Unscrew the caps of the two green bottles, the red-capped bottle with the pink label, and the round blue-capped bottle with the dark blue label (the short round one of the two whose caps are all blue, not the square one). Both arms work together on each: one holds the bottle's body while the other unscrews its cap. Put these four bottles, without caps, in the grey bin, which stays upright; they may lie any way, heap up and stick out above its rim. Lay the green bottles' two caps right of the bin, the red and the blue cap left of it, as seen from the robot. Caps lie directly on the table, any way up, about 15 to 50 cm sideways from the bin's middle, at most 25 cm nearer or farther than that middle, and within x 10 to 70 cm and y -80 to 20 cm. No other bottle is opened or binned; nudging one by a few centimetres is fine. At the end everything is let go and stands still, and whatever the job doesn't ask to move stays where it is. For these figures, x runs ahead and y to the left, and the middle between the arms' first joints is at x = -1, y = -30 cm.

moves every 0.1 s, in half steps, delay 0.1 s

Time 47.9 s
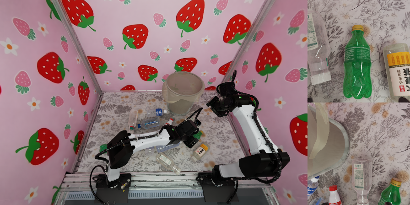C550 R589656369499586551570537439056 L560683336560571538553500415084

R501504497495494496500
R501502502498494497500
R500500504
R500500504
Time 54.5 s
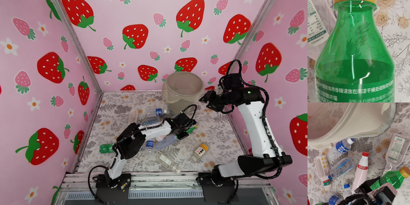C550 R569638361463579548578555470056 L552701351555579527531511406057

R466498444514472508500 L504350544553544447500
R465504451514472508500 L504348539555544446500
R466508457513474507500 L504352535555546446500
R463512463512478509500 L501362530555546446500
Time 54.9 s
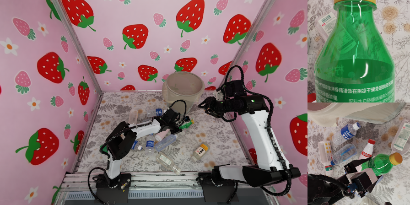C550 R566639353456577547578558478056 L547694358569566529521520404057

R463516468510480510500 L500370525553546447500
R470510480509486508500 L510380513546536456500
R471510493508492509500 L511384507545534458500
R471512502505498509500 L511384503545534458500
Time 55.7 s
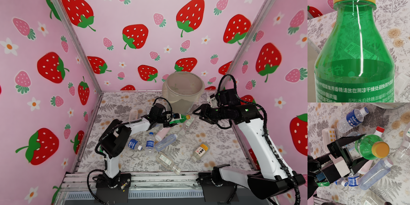C550 R559645348448574543576563483056 L542685365589540522505539408057

R484508509502504508500 L502418496533522472500
R486512508501506506500 L498422501532522475500
R487512510501506506500 L498426501532520475500
R488506507503506505500 L503432498529518479500
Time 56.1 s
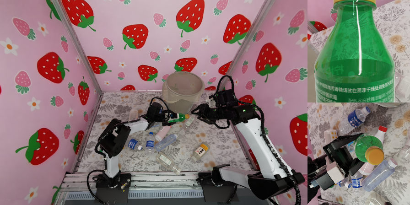C550 R557647349447573543573565480056 L541681367593531519502546411057

R492504507504504502500 L509442492522516483500
R496500505 L511448491517512486500
R497500502 L511452491516510488500
L509454492515508489500
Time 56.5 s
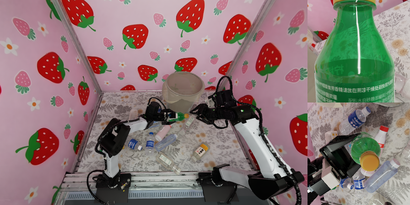C550 R556647350447573544572566477056 L541679367595526516500551414057

L508454493515508489500
L506458494511506491500
L504464495509504492500
L503470498508502493500
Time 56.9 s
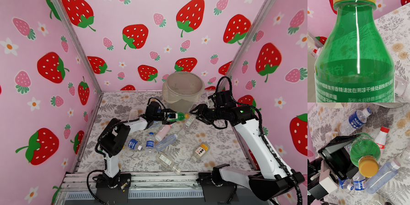C550 R556647350447572545572566479056 L542677366596523514499553415057

L502472499507500496500
L502476499
L502482499
L500492500
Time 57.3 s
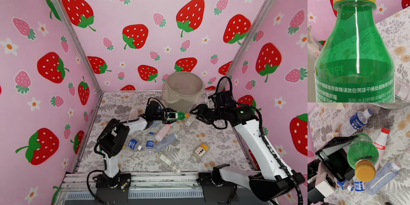C550 R555647350447572546572566479056 L542674366597521514500556417057

hold
L499502503
L499502503
L499502503
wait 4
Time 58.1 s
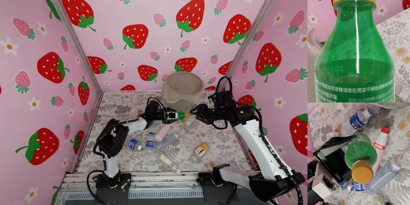C550 R555647350447572546572566479056 L542673366597521515500556417057

hold
hold
hold
R494510506
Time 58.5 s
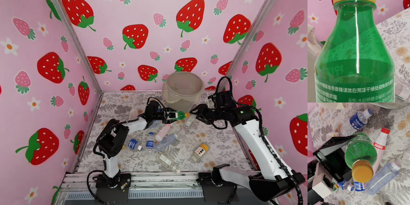C550 R555647350447572546572566479056 L542673366597521515500556417057

R488520511
R476536523
R469546534
R476532534
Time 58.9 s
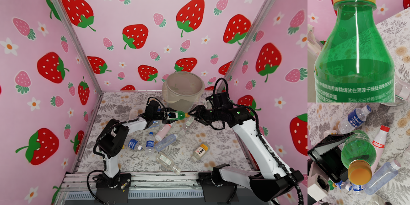C550 R552652350447573543573566480056 L542673366597521515500556417057

R476530539
R479524540504504502500
R476526534
R484520528
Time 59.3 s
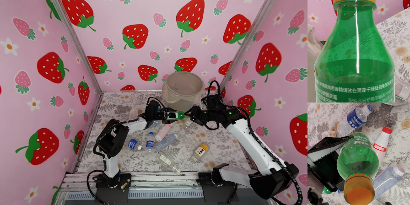C550 R549657353447572544573566480056 L542673366597521515500556417057

R491508521
R497502515
R498502513
R500504512
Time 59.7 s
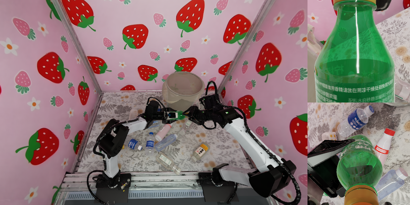C550 R548658355446572544572566480056 L542673366597521515500556417057

R499504510
R500504509
R499504507
R500500504500502500460
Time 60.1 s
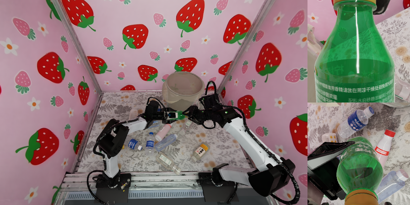C550 R548659356446572544572566480056 L542673366597521515500556417057

R501500502500502500460
R500498500501500502475
R498496501501500502483
R498496501501500502483
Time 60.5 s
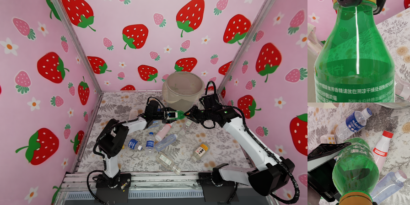C550 R548659356448572545572566479030 L541673367597521515501556417057

R498496501501500502483
R498496501528466480490
R498496501553430459490
R498496501577402441490
R497496499588384432490 L501504497
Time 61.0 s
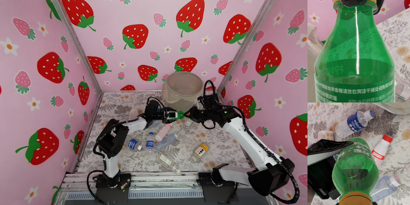C550 R549659357448572545580560498030 L541673367597521516501557418057

R497496499594376426490 L501504497
R495494498597372424490 L502504496
R494494497597370424490 L502504496
R491494496597368424490 L502504496
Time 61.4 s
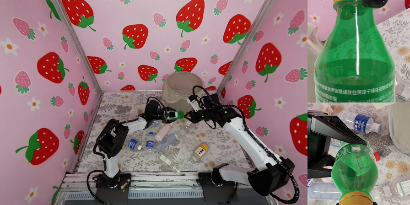C550 R550660358448572545577518561030 L541673367597521516501557418057

R491492496596368425490 L502504496
R487492493596366425490 L502502496
R486494492595366423490 L505498497
R484494488595364423490 L507494496
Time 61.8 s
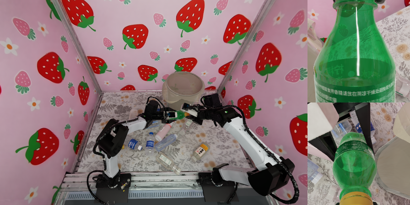C550 R551659359448572546517456588030 L541674367596523516501555417057

R490488483568398445490 L507494496
R495482475541432467490 L507494496
R505474468519460485490 L507494496
R511464462506476494490 L505496497
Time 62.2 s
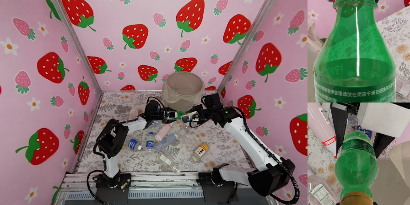C550 R551658360448572546475436572030 L541674367596522516501556417057

R508468466502484499490
R502474471501488502490 L495504503
R498480476499490503490 L491510508495498503500
R497484479499492503490 L491512508495496503500
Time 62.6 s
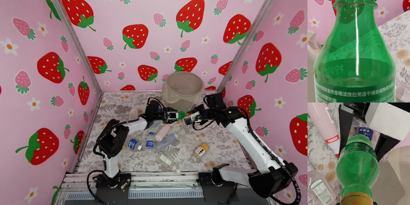C550 R552655357447572545469435569030 L543672365597519514500558419057

R496484481498494504490 L491512508495496503500
R496484481498494504490 L494512506495496503500
R497486483498494504490 L494512506495496503500
R497490486499494503490 L494510506495496503500
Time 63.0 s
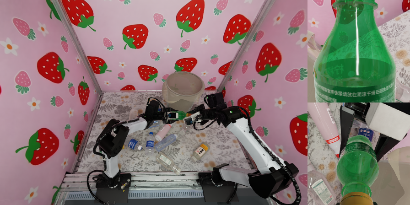C550 R552654356446572544468435569030 L543672365597519513500558418057

R501500493 L496508505
R501506497 L496506505
R504506502 L496504505
R504504502 L498504504
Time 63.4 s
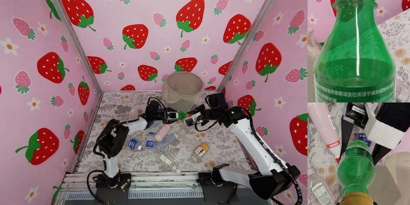C550 R551653355444571542467434568030 L542673365597521514500556417057

R503504505
R502504503
R502504503
R502504503
R502504503
R502504503
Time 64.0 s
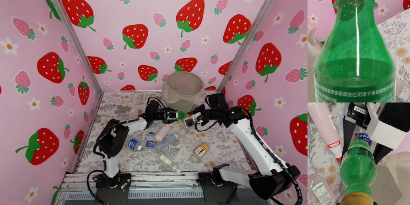C550 R551653354444572542467434568029 L542673366597521515501556417057

R502504503
R502502503
hold
hold
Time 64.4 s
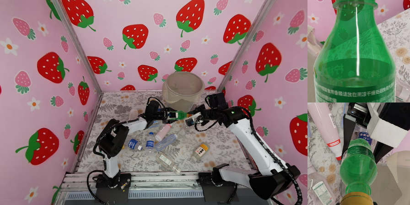C550 R552653355445572542467434568029 L542673366597521515501556417057

R512494505495506496490
R524484510492512491490
R549476518486522483490
R571476520481530479490
R587494520473534476490
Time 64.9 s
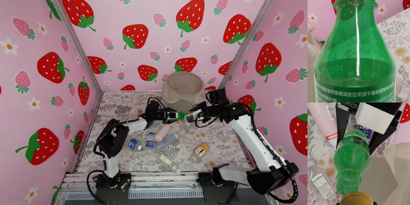C550 R555649358451575544468437571029 L542673366597521515500556417057

R591514515469534474490
R589534512467532475490
R587542511468530477490
R582548511470526480490
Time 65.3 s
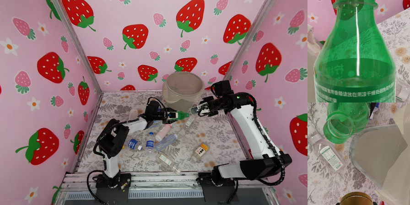C550 R569650364468585543475449582029 L542673366597521515500556417057

R578546516474524483490
R572552517478520485490
R566554520480518486490
R560558521483514487490
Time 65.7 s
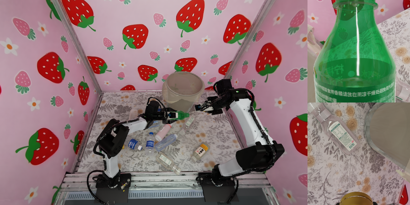C550 R582658368481592535484462591029 L542673366597521515501556417057

R558564525484512488490
R552570528485510490490
R551576529485510490490
R545580530486508492490
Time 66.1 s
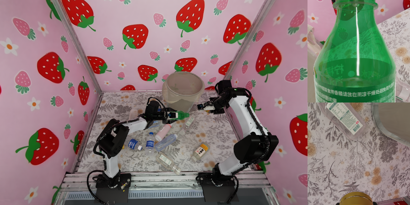C550 R591667373488595529490469595029 L542673366597521515501556417057

R542580529488506491490
R540580530489506493490
R538582531491506492490
R537584532491504492490
